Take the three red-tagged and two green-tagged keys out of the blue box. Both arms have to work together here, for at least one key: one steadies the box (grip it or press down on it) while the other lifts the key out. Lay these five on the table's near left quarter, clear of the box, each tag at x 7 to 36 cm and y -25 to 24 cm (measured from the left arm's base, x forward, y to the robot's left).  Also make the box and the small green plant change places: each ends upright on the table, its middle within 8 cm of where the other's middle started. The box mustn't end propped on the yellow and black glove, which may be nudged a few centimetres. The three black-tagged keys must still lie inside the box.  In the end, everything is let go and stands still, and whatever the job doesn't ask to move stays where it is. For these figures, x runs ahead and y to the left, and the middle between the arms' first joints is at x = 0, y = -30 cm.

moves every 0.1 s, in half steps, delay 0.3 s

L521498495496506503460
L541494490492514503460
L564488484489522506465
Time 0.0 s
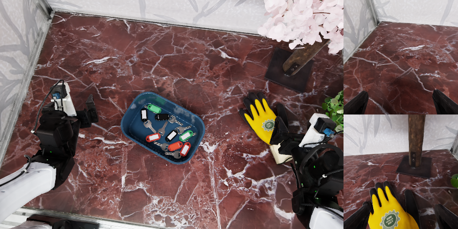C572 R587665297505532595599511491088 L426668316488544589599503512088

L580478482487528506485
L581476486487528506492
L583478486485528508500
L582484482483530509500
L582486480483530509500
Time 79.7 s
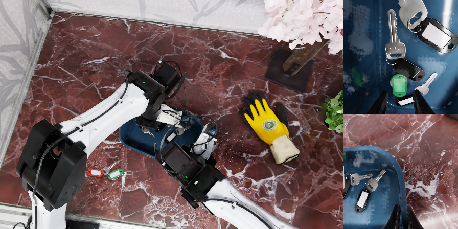C572 R517682280513581557589516458006 L485683304498600502475501403033

L500482502
L498490500
L497498496
hold
hold
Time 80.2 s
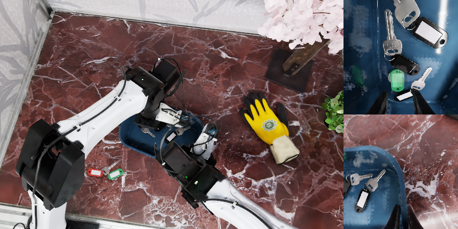C572 R517682280513581557589516458006 L484681304499600499473499404033

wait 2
L495510509502498500500
L490522518502496500500
L490534516
L492544511
L497544505
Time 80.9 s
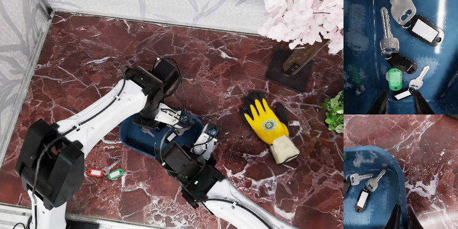C572 R517682280513581557589516457006 L484681304498600498473497404033

L500542500
L500530502
L500520500
L500516502
L500514502
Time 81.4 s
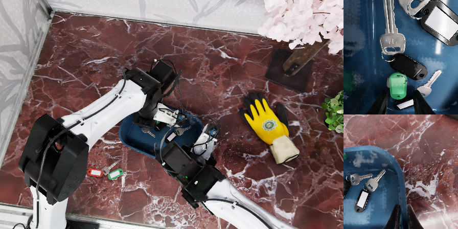C572 R517682280513581557589516457006 L482687305498600497474497403033

L500514502502500500495
L500514502502500500495
L500512500502500500494
L498510498500500500494
L497510496500500500494
L495508495498500502494
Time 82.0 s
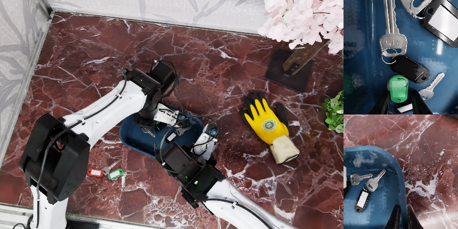C572 R518682280513581557589516457006 L483688306499600498474498403028

L495508493498500502494
L495508493496500503494
L495508493496500503495
L495508493496500503495
L495486493496500503507
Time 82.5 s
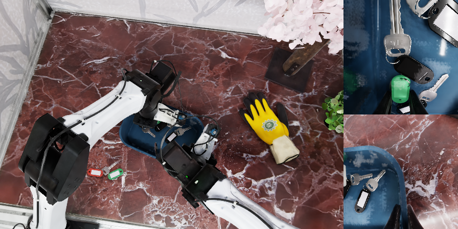C572 R518682280513581557589516457006 L483688306500600500474500403022

L495464493
L497434492
L497404494
L506374497
L511356492
L512342482
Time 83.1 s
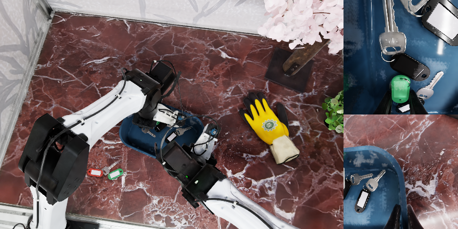C572 R518682280513581557589516457006 L482686305498600498474497403021

L510334472
L509354468
L503378467
L494414471
L493436479
